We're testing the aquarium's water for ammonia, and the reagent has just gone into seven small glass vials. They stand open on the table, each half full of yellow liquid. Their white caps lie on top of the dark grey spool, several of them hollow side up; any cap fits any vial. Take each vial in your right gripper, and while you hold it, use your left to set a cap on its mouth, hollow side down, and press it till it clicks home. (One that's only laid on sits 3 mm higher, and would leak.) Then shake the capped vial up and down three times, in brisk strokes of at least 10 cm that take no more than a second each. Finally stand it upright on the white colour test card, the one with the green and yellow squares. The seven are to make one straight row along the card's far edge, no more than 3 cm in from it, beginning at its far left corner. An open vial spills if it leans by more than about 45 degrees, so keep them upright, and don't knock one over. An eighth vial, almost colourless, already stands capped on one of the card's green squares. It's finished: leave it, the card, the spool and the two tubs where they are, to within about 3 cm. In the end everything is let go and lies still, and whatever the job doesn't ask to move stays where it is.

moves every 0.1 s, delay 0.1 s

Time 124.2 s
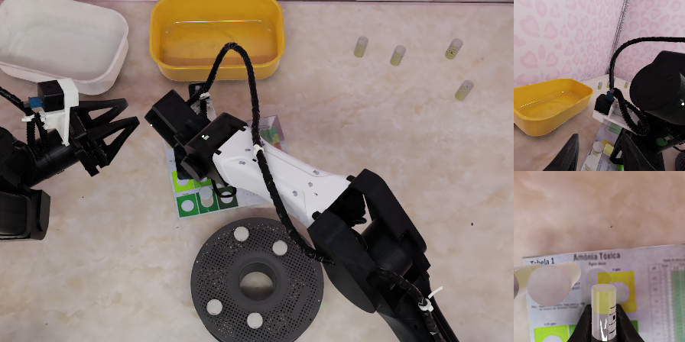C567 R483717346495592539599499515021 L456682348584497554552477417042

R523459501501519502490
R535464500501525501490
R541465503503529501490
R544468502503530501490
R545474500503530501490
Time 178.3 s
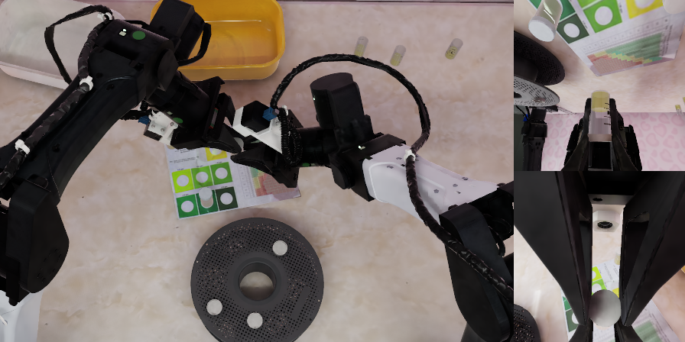C567 R495694336412546514516501599019 L496686336562577484520504598021

R496483503506497505490 L496508502499500503490
R495479504507497505490 L496509502499500504490
R494476504508497506490 L495511502499500504490
R494475504509497507490 L494511502499500505490
R493472505510496507490 L493512502499499505490
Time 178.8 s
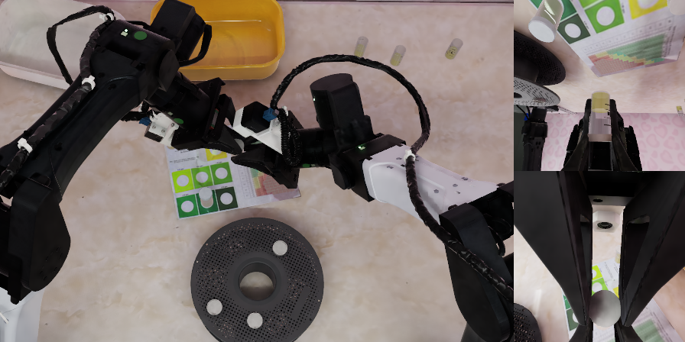C567 R495695336412546514516502599019 L497687336562576483521505598021

R492469506511496508490 L493514502499499506490
R492467506511496508490 L492514502500499506490
R491464507512495509490 L491516502499499507490
R490461507513495510490 L490518502499499508490
R490460507513495510490 L490519502499499508490
R490457507514495511490 L490520501498499509490
R489454508515494511490 L489522501498499509490
R489454508515494512490 L489522501498499509490
R488451508516494512490 L488524500498499510490
R488448508517493513490 L487525500497499510490
R488447508518493513490 L487526500497499511490
R487444508519493514490 L486528500497499511490
R487441509520492514490 L485530500497499512490
R486440509520492515490 L485530499497499512490
R486437509521492515490 L484532499496499513490
R486434509522492516490 L483534499496499514490
R485433509522492516490 L483535499496499514490
R500500500500500500490 L500500500500500500490
hold
R500498500
R499497500 L499502500
R499498500 L499502500500500501522
R499498501 L499501501500500501522
R499501501 L496499502500500501518
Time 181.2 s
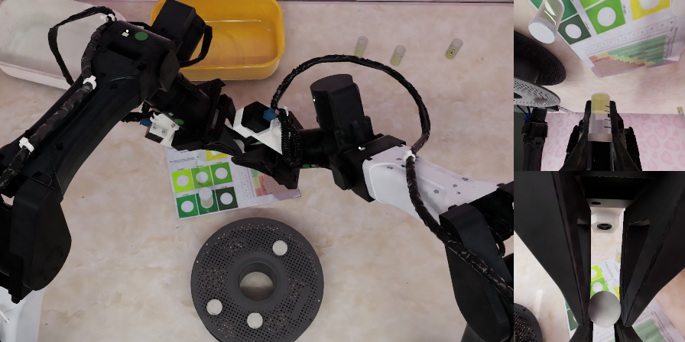C567 R495695336412546514517502599019 L497688336562576483521506598042

R499504501 L493497502
R499512501 L482493504
R499520502 L473490505
R499504502 L471489506503500500500
R499487502 L474488505506502500500
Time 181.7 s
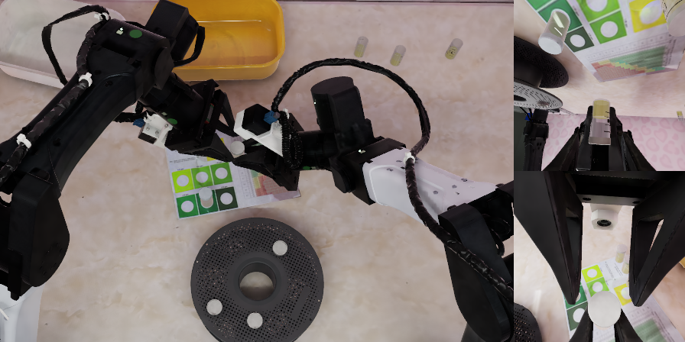C567 R495696336412545514517501599019 L491689338561577482519507598042

R499474501 L481487502507503500500
R499458502 L486486498511506500500
R498447503 L490483498516507500500
R499448503 L493480499520508500500
R500455500 L494476504524508499500
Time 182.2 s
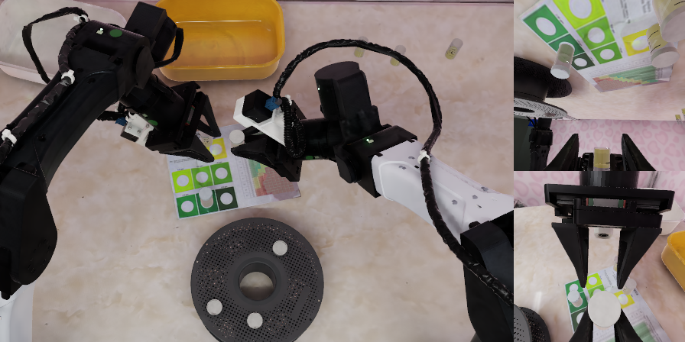C567 R495679336412544515517499599019 L486691337559579486524499597042

R501459498 L494477508525508499500
R501461498497499499490 L494479508525508499500
R500488498 L494481509525508500500
R500515499 L494481509525509500500
R499539499 L495480510526509500500
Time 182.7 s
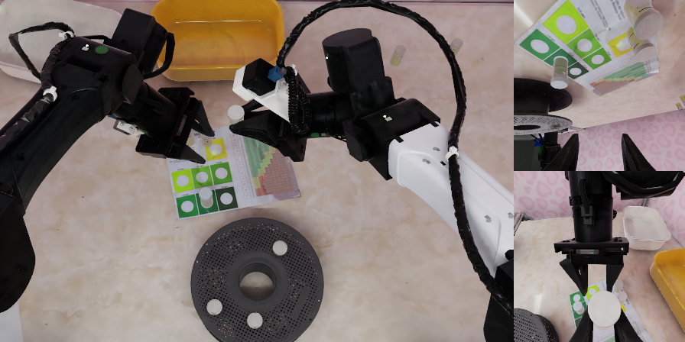C567 R495669336412544515517500599019 L483690337557582496532483593042

R499550501 L496479511527509500500
R497552505 L496479510527509500500
R496552507 L496478511527509499500
R496551508 L496478511527509499500
R496549508 L496478512527509500500
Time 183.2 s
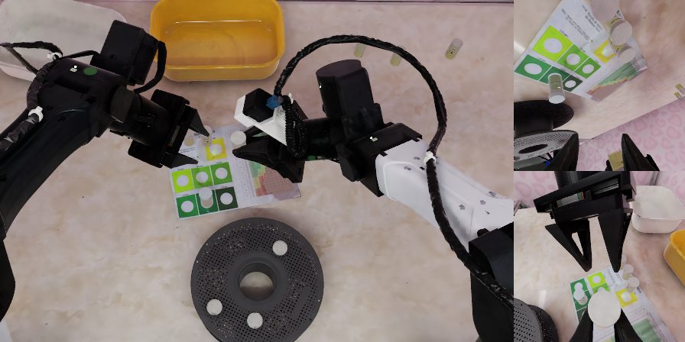C567 R496688334413547513517504599019 L481690337557582508540464584042

R496548508503500501490 L496477514528508500500
R497518507503500501490 L496476515528508500500
R498489506503500501490 L496476514529509499500
R498467506503500502490 L496476515528509499500
R498453506503500502490 L496475515529509500500
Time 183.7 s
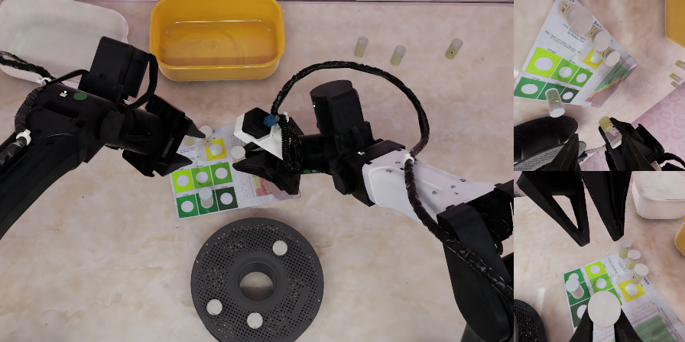C567 R496695334413547513517504599019 L479691336557580519548449571042

R498445506503500501490 L496474516529508500500
R499449503 L495474516530508500500
R500455500 L495473517530508499500
R501460499497499499490 L495472518530508499500
R501461499497500499490 L495472518530508499500
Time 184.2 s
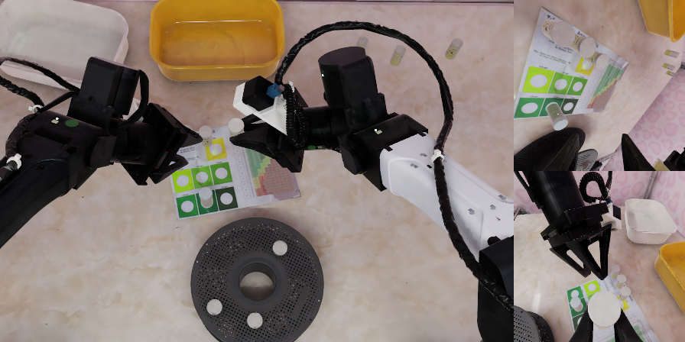C567 R495674336412544515517500599019 L478691337559575529554436554042

R500488499 L495471518531508500500
R500516499 L495470517531508500500
R500538500497499499490 L496469518531508500500
R499550501 L495468518532508499500
R497552506 L495468518532508499500
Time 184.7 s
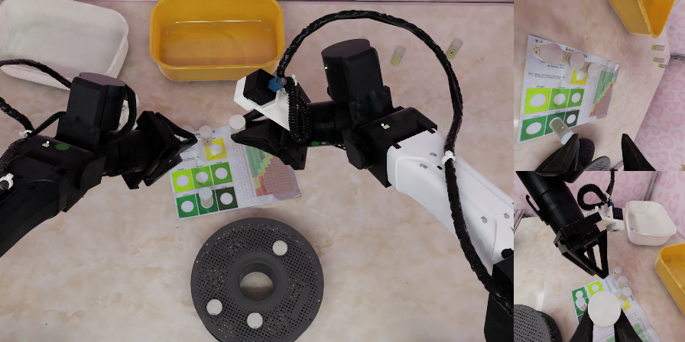C567 R496678335412546514517502599019 L475692338561568540560427533042

R497553507 L496468517532508499500
R497552508 L498465517532509499500
R497550508 L499464516533510499500
R497548508503500501490 L498463516533510499500
R497518507503500501490 L498463515533510498500
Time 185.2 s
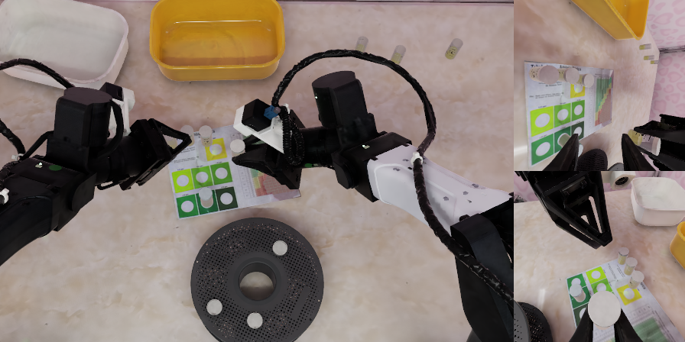C567 R496695335413547513517504599019 L473693339564561547562423514042

R498489507503500501490 L498463515533510498500
R498467507504500502490 L498462514533510499500
R498453507504500502490 L499462514534510499500
R498445506503500502490 L499462513534510499500
R499448504 L498464512533509499500
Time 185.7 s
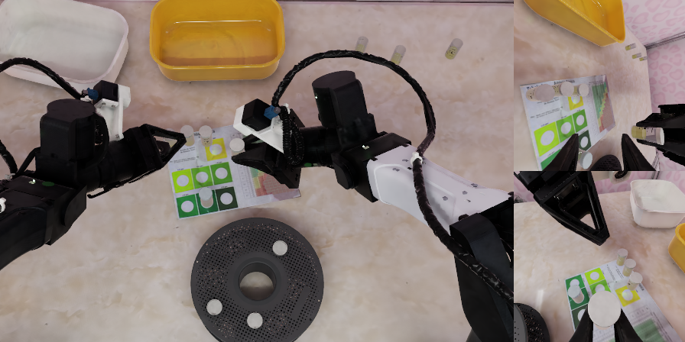C567 R495683336412544515517500599019 L471691340569548553562423489042

R500454501 L498465512533509499500
R501459499497500499490 L498467512533510500500
R501460498497500498490 L498470512532510500500
R501488498497500499490 L497472511532510501500
R501516499 L497473509532509501500
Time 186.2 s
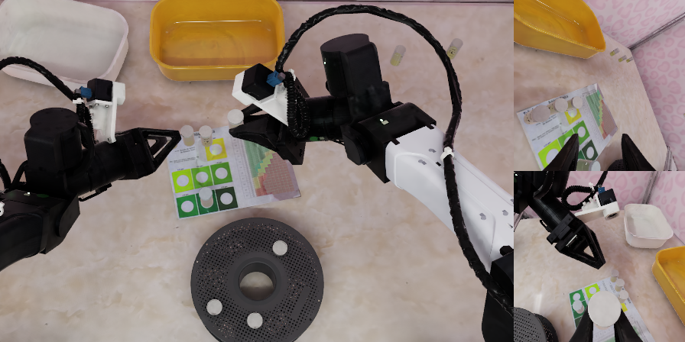C567 R495669336412544515517499599019 L470690342574536556560427467042

R500540500497500498490 L497472508532509501500
R499551502 L497471508533509501500
R497552507 L497470507533510501500
R497553508 L497471507533509501500
R497552509 L497471505533509501500
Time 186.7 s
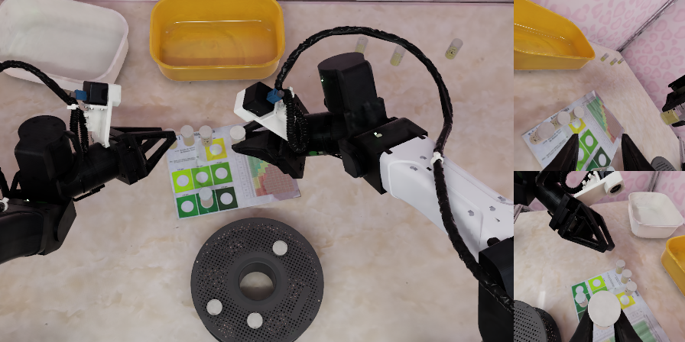C567 R496684334412547513517503599019 L468689343579525556557436448042

R497551509 L496472504533509501500
R497549510503500501490 L496472504533509501500
R498521509503500501490 L495471504535510502500
R499492509503499501490 L494472503538511502500
R498481521504497502490 L494471503539511502500
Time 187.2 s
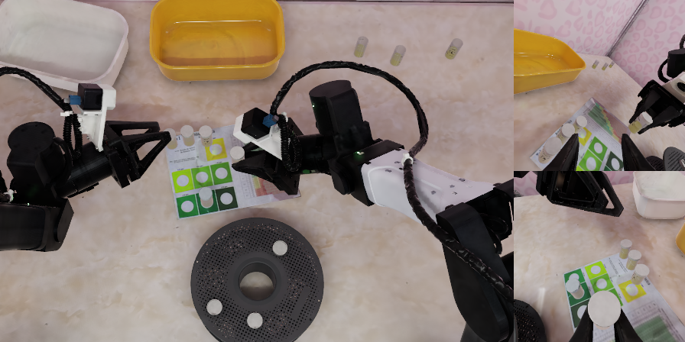C567 R496697334413547512516504599019 L466690343584513552551449430042

R497480533504495502490 L494469504539510502500
R496493541504493503490 L497466503534508502500
R498519540500491501490 L499466502528505502500
R500542532497490499490 L500470502522503502500
R499547527496490499490 L499474503518501502500
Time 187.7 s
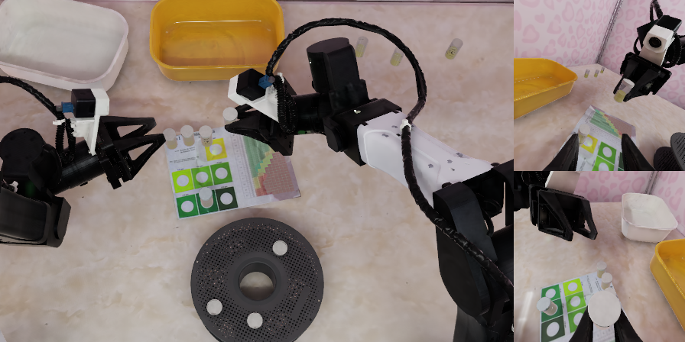C567 R492692350411544511510497599019 L465688343589502546544465417042

R496544521498489500490 L498477504515500501500
R494538517499490502490 L498478505514500501500
R496531510499492502490 L498480505512500501500
R497530503498494502490 L498485503509499501500
R497527500498496501490 L498491501505499500500
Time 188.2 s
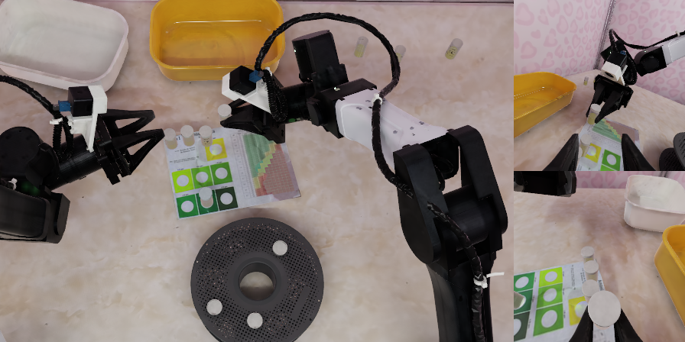C567 R490704356410544502501497600019 L465684344589498546544475414042

R496525500499497502490 L499493500
R497524502 L499495500
R496522502 L500497500
R496522501
R495522499498498501490
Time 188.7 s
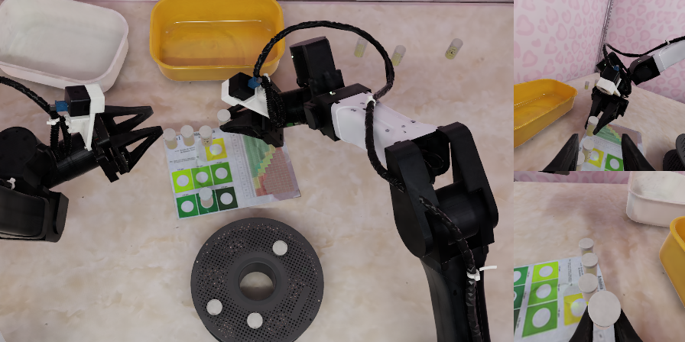C567 R489709357410544503501496600019 L465682344589497546544478413042

R495522499498498501490
R494522499498498501490
R495522499498498501490
R496520500
R497517500
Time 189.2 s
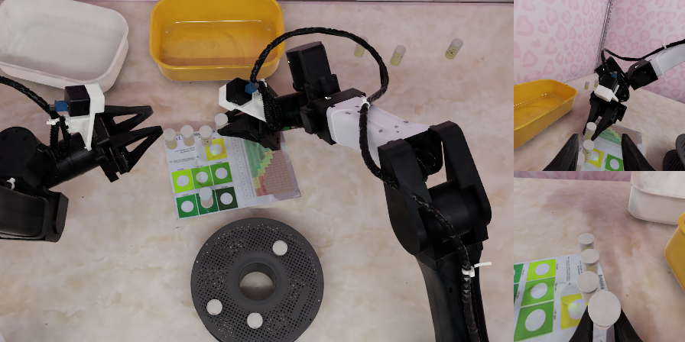C567 R488712357410544502500496600019 L465682344589497546544478413042

R498514500
R498513500
R498513500
R498513500
R498511499
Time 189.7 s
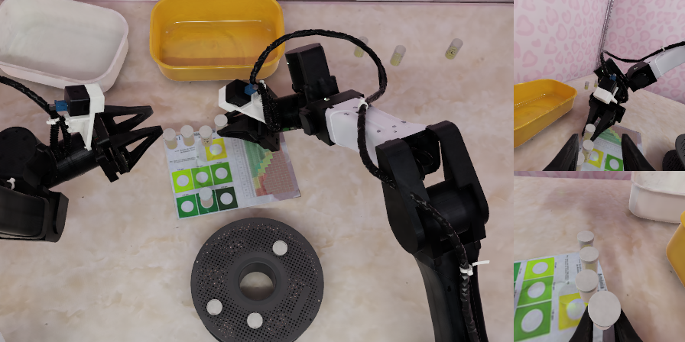C567 R488715357410544501500497600019 L465682344589497546544478413042

R499506499
hold
R499498500
hold
hold
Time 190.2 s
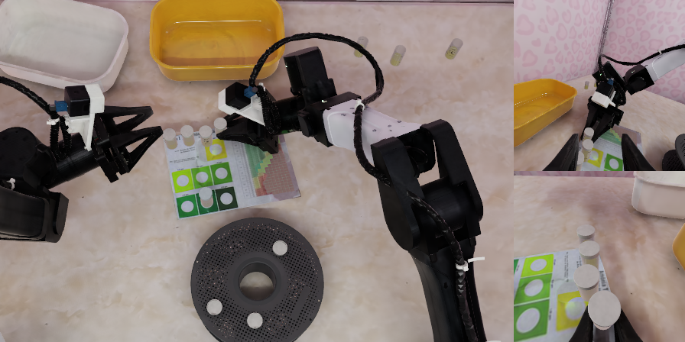C567 R488715357410543500499498600019 L465682344589497546544477413042

hold
hold
R500501500500500500538
R500501500500500500538
R500500500500500500528
hold
